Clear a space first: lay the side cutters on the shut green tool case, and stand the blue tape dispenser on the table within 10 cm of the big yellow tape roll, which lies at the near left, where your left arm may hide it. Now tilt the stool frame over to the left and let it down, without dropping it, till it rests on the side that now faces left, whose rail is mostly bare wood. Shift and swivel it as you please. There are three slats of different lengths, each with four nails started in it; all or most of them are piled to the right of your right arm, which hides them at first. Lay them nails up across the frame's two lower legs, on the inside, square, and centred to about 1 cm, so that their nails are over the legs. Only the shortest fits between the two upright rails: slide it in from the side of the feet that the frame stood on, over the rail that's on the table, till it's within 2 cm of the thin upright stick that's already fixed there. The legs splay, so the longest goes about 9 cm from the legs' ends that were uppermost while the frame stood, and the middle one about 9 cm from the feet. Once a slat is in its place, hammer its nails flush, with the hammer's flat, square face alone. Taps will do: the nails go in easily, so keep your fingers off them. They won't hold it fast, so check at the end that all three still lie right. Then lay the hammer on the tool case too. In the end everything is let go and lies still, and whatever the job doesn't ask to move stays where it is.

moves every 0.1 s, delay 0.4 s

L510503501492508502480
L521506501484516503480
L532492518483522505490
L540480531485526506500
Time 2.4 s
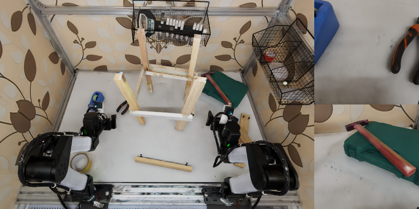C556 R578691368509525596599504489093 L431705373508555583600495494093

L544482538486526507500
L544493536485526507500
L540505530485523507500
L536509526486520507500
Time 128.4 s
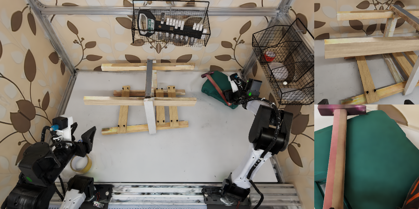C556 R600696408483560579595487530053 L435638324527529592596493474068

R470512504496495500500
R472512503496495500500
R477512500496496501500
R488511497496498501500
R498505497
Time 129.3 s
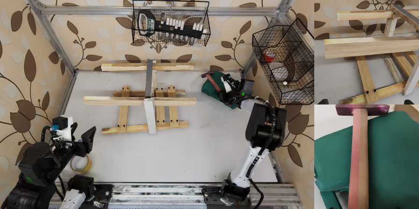C556 R592700410480562576593488535053 L435638324527529592596493474068

R501496500
R501496500
R501496500
R500497500
R500497500
R499497500
R500497500501500500460
R500497500501500500460
R500497500501500500466
R500497500501500500480
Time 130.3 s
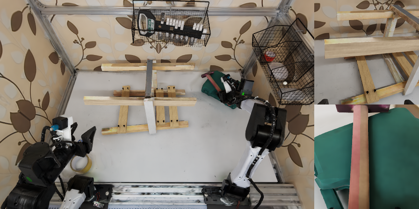C556 R593701409480562575593488535053 L435638324527529592596493474068

R500497500501500500480
R500497500501500500480
R500497500
R500497501
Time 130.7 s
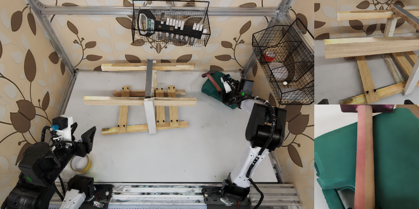C556 R592701409479562575593489535021 L435638324527529592596493474068

R500497501
R500497501
R500497501
R500497501
R500497501
R500497501
R500497501
R500497501
R500497501
R500498501
R500498501
R498486502504500501490
R497473502506500503490
R493464496507500503490
R489457493508500502490
R478459481507499501490
R471464472504499500490
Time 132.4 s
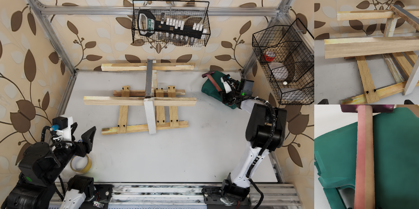C556 R592700409479563575593490535020 L435638324527529592596493474068

R463475456500496500490
R461483446497494500490
R467491437496493500490
R472495434495493501490
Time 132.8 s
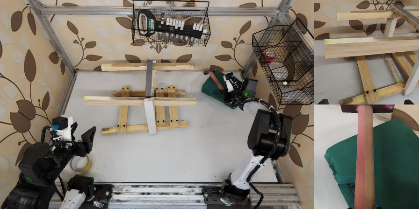C556 R590690403480560578594490532021 L435638324527529592596493474068

R475498432495491502490
R475500431495488504490
R474501429496485506490
R474503427496484508490
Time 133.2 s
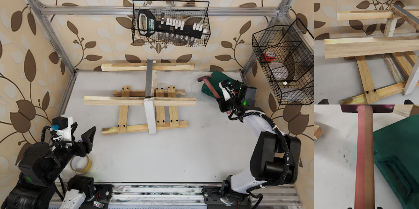C556 R579684383476562575593492536021 L435638324527529592596493474068

R474504426497484510490
R472505426498483511490
R468504429502481511490
R464502432505480510490
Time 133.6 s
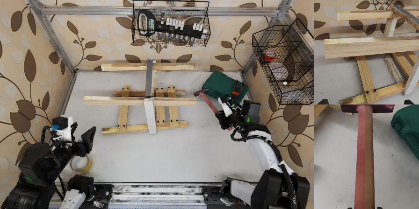C556 R572683359470565570590496543021 L435638324527529592596493474068

R459501444510476506490
R456499454514472503490
R453499468516468500490
R453499477517465498490
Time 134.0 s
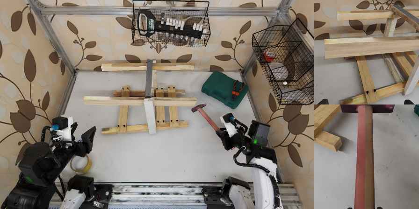C556 R569683339462563568587500549021 L435638324527529592596493474068

R453496487519464494490
R454493493521464493490
R457486503526468490490
R462483512530473489490
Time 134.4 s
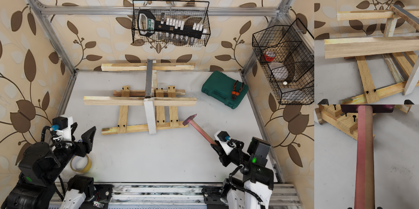C556 R559684323450554567574487566021 L435638324527529592596493474068

R461480521534480488490
R460477528537486488490
R455475531538492490490
R452472535538498492490
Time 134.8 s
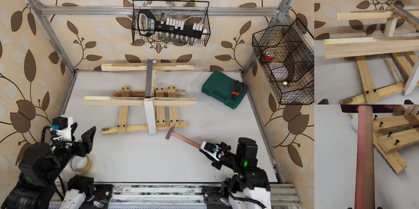C556 R545684319432548555544467584021 L435638324527529592596493474068

R453468536538506495490
R454464536539511499490
R457460535539517502490
R460457534538521505490
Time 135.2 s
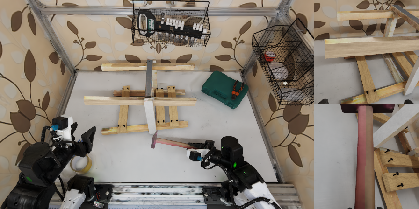C556 R530683321424543550517440578021 L435638324527529592596493474068

R462454532538525506490
R464453530537528507490
R465455529536530507490
R464454529535532508490
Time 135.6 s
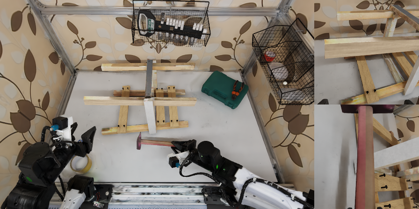C556 R515685324427540556505422563021 L435638324527529592596493474068

R468457529531532510490
R474464527527531510490
R482471523520526510490
R488480518515522509490
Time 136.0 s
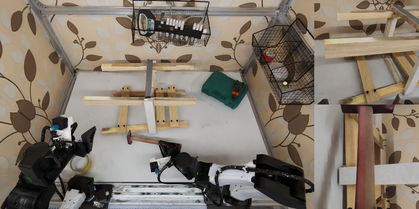C556 R500689328442529576498406534021 L435638324527529592596493474068

R496483511510516509490
R500486506506511509490
R502488503504507508490
R501490502503505508490
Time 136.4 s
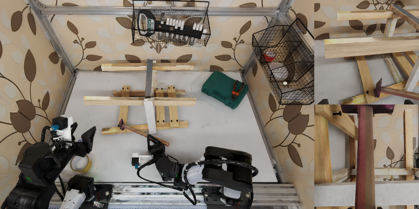C556 R488686334459510591500401511021 L435638324527529592596493474068

R499491501502504508490
R499493501502503507490
R498494500502502507490
R499496500501501505490
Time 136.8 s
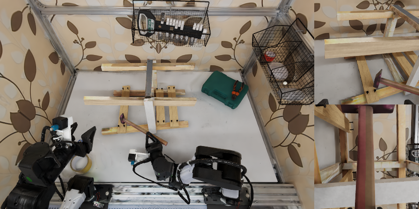C556 R488684336467505594502400506021 L435638324527529592596493474068

R499497499501501503490
R499497500
R499498500
hold
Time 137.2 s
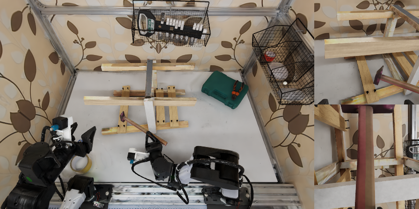C556 R488683337469502595506400504021 L435638324527529592596493474068

R500502500
R500502500
R500502500
R500502500
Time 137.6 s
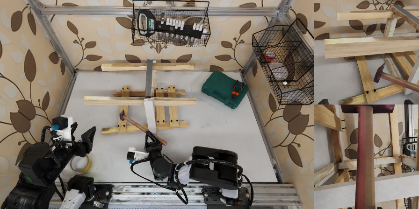C556 R488681336470500595510401503021 L435638324527529592596493474068

R500502500
R500502500
R500502500
R500502500
R500501501499497496490
R500499503499494493490
R505550499494492470490
R511598494489492450490
R507540498495496478490
R502466503502500513490
R503458503503500513490
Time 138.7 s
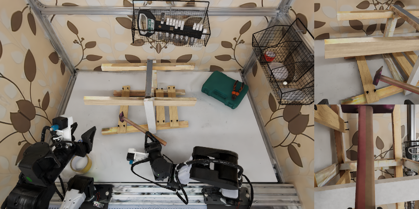C556 R487683336468502595506400504021 L435638324527529592596493474068

R503463503503501513490
R508530499497499485490
R513592496491498458490
R508538500496499482490
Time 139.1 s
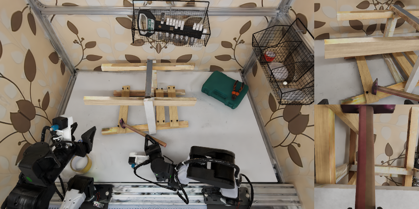C556 R487691336465509593491401507021 L435638324527529592596493474068

R504464504503502515490
R505456503503501514490
R505464503503502513490
R496480504501502508490
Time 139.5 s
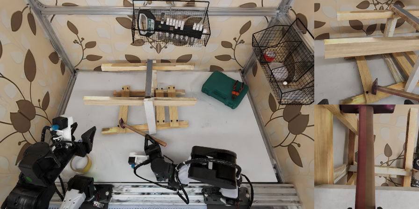C556 R487691336464509593491401507021 L435638324527529592596493474068

R488492504500502503490
R482493504500502503490
R482495504500502503490
R491499503
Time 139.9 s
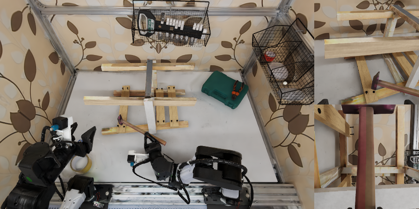C556 R486684336463505593499400505021 L435638324527529592596493474068

R497501501
R505552496495500478490
R510603492491498455490
R505545496496500481490
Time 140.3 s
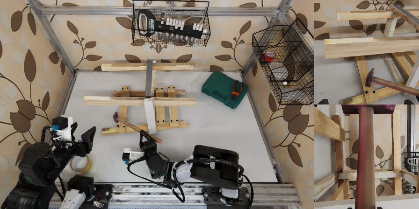C556 R481681337463503593502400504021 L435638324527529592596493474068

R501464501502502514490
R504459501502501511490
R503463501502501511490
R508530497497499484490
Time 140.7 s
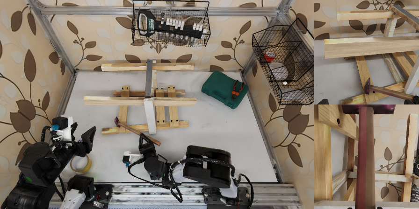C556 R480691337464509593493400507021 L435638324527529592596493474068

R513594493493497458490
R507540497497499482490
R503465501502501514490
R503455501503501513490
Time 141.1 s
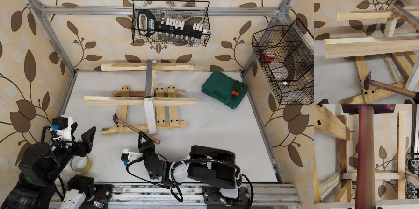C556 R480684337464506593499400505021 L435638324527529592596493474068

R502461501502501512490
R502477501502501509490
R502489501501501505490
R502490501501501504490
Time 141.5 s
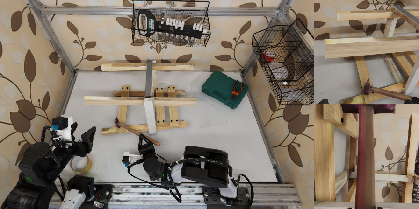C556 R480690337465508593494400507021 L435638324527529592596493474068

R502490501500501504490
R502490501500501504490
R502490501501501504490
R502492501500501504490
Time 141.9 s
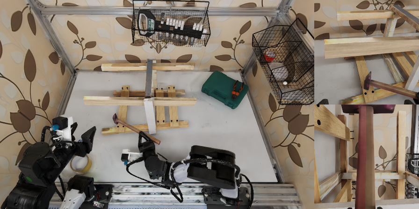C556 R480684337464505593499400505021 L435638324527529592596493474068

R502495501
R502497501
R501499501
hold
hold
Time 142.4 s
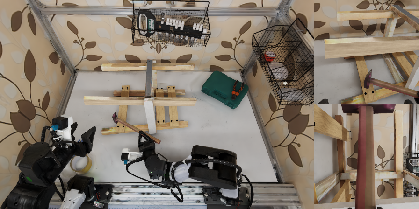C556 R480682337464504593501400505021 L435638324527529592596493474068

hold
hold
R484510508497500493490
R468519516494499487490
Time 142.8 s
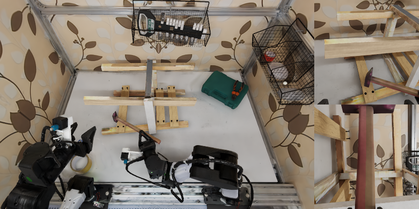C556 R480681337465503593503400505021 L435638324527529592596493474068

R449517528493500487490
R441521537492501487490
R443526546492503487490
R447527551493503488490
R466524561495506491490
R483519569497509494490
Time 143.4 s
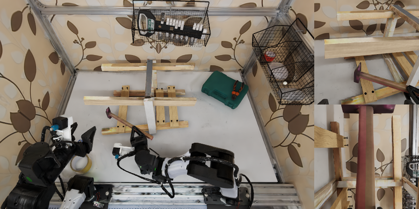C556 R470678343467506594503400507021 L435638324527529592596493474068

R509515572499515496490
R525512572502519498490
R535511557503520497490
R539511543504521496490
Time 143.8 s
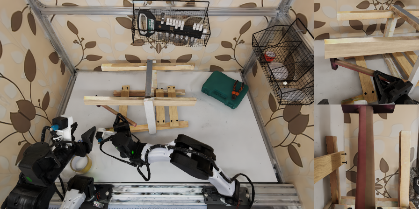C556 R454679360473510596501401510021 L435638324527529592596493474068

R532509527503517496490
R524505519503513497490
R510503509502507498490
R502503504502503498490
